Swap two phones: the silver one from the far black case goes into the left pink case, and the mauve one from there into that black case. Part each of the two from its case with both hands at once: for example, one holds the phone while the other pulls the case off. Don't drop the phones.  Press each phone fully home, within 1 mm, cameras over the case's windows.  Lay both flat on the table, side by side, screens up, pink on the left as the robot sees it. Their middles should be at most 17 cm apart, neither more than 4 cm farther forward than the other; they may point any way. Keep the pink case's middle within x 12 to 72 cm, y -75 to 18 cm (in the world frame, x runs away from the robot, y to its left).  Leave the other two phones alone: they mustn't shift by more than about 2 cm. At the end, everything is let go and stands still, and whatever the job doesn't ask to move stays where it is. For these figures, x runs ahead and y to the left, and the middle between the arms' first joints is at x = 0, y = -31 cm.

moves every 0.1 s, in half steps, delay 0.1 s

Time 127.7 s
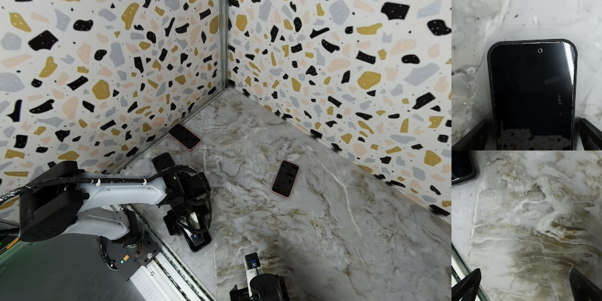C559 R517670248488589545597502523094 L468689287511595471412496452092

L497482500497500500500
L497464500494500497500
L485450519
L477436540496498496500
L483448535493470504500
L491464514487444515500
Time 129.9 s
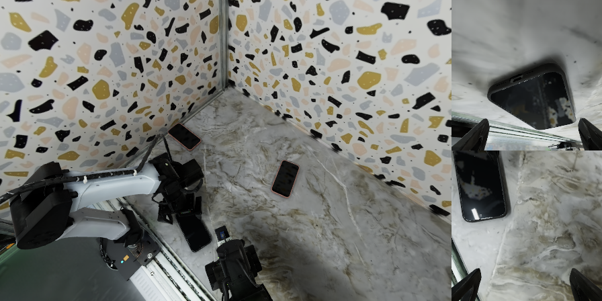C559 R499671265482589542593502537094 L467682293519593469597487520092

R493502501 L510498510508444514500
R494502500 L505502512515456513500
R496502498 L502514511512468510500
R497504500 L501524513511478506500
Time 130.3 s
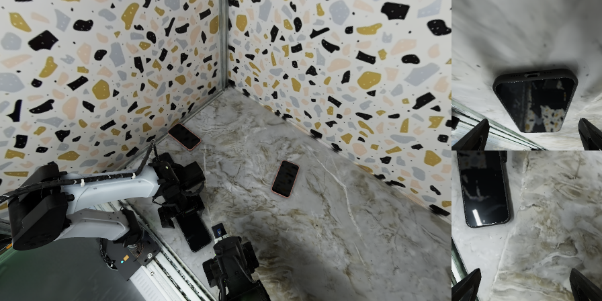C559 R498671266481588543593501538094 L468683293518595474590495544092

R497504497 L501526513508484503500
R497504497 L504526513507490502500
R497504497 L507520513507492499500
R500502497 L507516513507494499500
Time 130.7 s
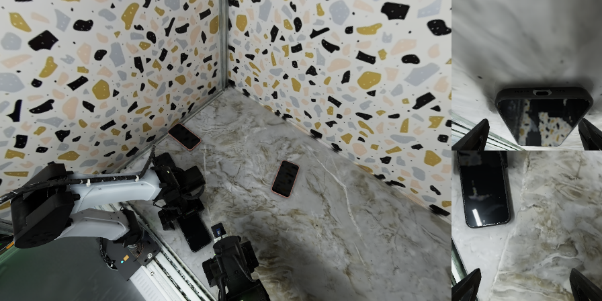C559 R498671266481589542592501539094 L467687293517596476587496549092

L507514510507496499500
L507514510507496499500
L505516509506496500500
L501520504
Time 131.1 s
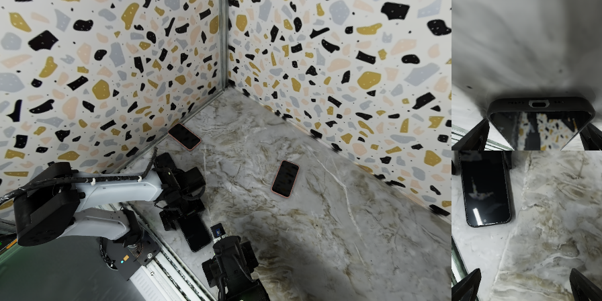C559 R498672266481589542592502539094 L467689294518596477587495549092

L501522504
L503520506506496500500
L503520506506498500500
L503520506506496500500
L503520506506496500500
L503520506506496500500
L503520506506498500500
L503520506506496500500
L503520506506496500500
L503520506506498500500
L503520506506496500500
L503520506506496500500
L503520506506498500500
L503520506506496500500
L503520506506496500500
L503510506506496500500
L503500506506496500500
L501490507506496500500
L500484506504494502500
L501484507504496502500
L503484509504496502500
L503486509504496502500
L504486510506496500500
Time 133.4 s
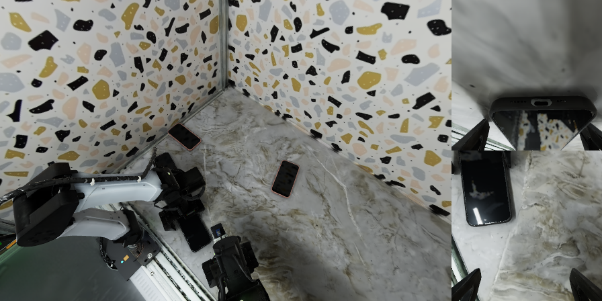C559 R498672266481589541592502539094 L467689293518596477587496549092

L505486512506496500500
L505486512506496500500
L505488509506496500500
L503492506
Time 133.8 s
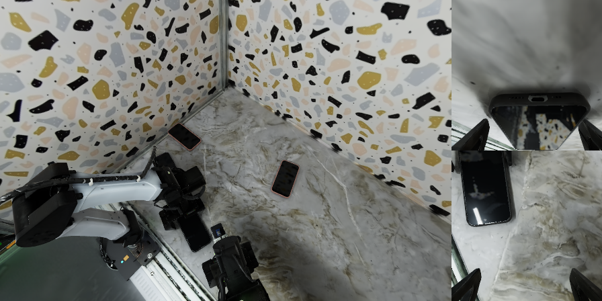C559 R498672266481589541592502539094 L468688294518596478587495550092

hold
hold
hold
hold
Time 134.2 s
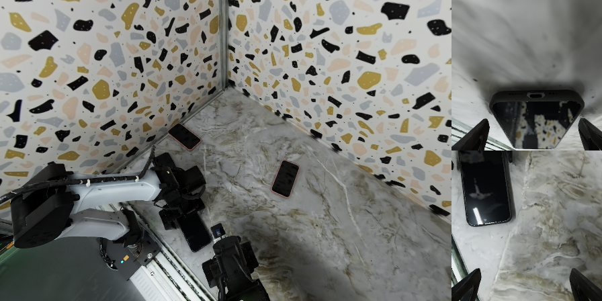C559 R498672266481589541592502539094 L467687295518596479586495551092

hold
L503500500499500499468
L501500499499500499468
L501500499499500499483
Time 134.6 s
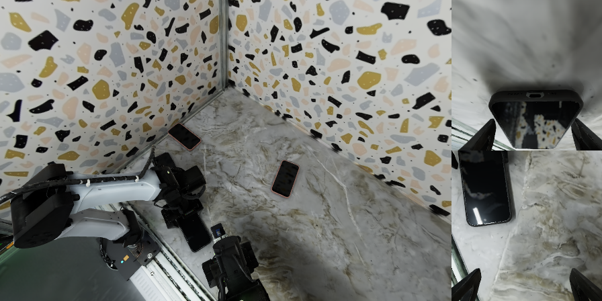C559 R498672266481589541592502539094 L468687295518596479586495551076

L500500500500500500487
L500500500500500500487
L500500500500500500487
R481508512501496501479 L501512499
R461518526501492501479 L500524497500502500490
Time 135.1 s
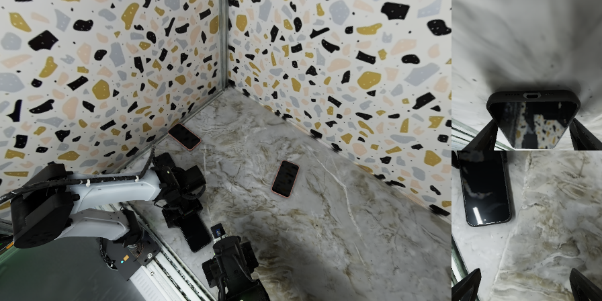C559 R498672266481589541592502539089 L468687295518596480586495551074

R446526536500488500489 L500538494
R439536540500488500500 L497552491500504500490
R439536540500488500500 L498560489
R442534540501488501500 L498564489500506497490
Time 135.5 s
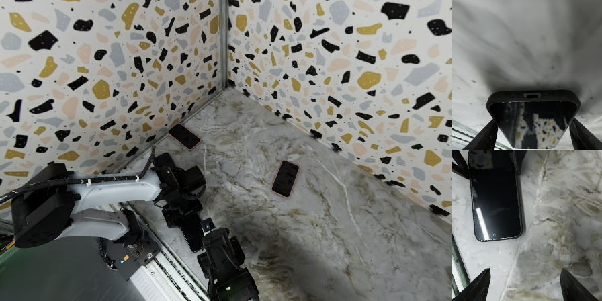C559 R490675271479589540590502544073 L468687295518596480586495551074

R459524530501492501500 L502562490502506496490
R464524526501492501500 L502560490502506496490
R468522522500492500500 L502560490502506496490
R464524523500492500500 L502560490502506496490
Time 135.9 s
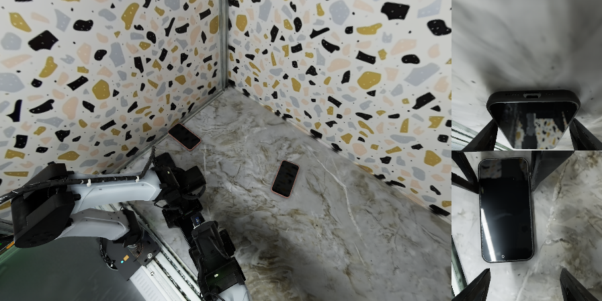C559 R484677275477589540588502548073 L468687295518596480586495551074

R470524517500492500500 L502560490502506496490
R477526508 L502552493
R482526501 L503546494500504497490
R487524498 L503544494
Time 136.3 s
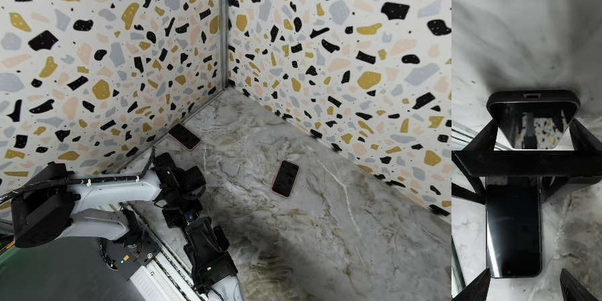C559 R479679278476589539586501550073 L468687295518596480586495551074

R490524498 L503538494
R493524498 L502534496
R497526497 L500534494
R496528496 L500530494
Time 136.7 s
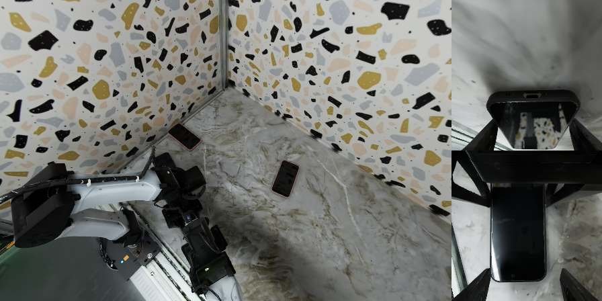C559 R478679278475588540586501551073 L468687295518596480586495551074

R497530494 L499526496501502499490
R497530494 L500526494
R499528493 L500526494
R502528493 L499528496
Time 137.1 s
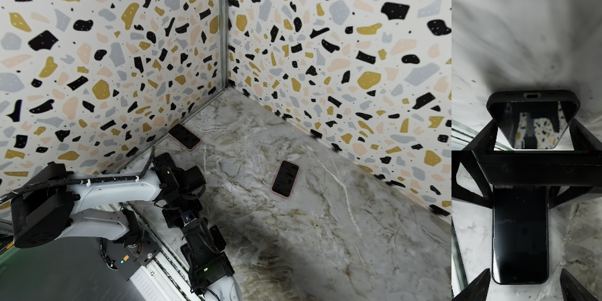C559 R477679278474588540585501552073 L468687295518596480586495551074

R503528494 L499528496
R503528494 L499528496
R503528494 L499528496
R504524493 L499528496
R504518493 L499528496
